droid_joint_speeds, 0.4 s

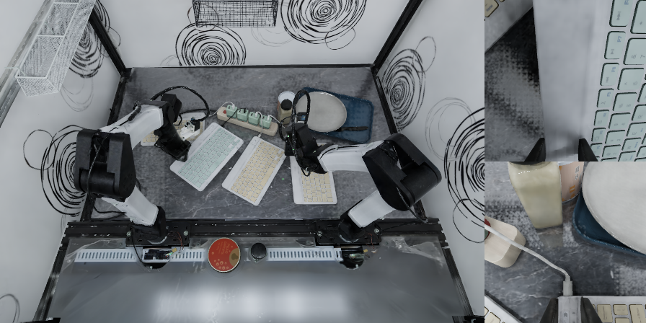R joints 32 89 32 11 24 26, 331 -165 46, 74 0 -67, -1 -100 -1, 21. L joints -13 93 61 -58 9 28, 255 246 65, -6 -9 -99, -60 -80 11, 26. Camera -168 28 854, 45 0 -89, -1 -100 -1

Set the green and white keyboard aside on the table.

[0.00, 0.00, 0.00, 0.00, 0.00, 0.00, 0.77, 0.65, 0.21, 0.29, -0.18, -0.15, 1.54, 0.85]
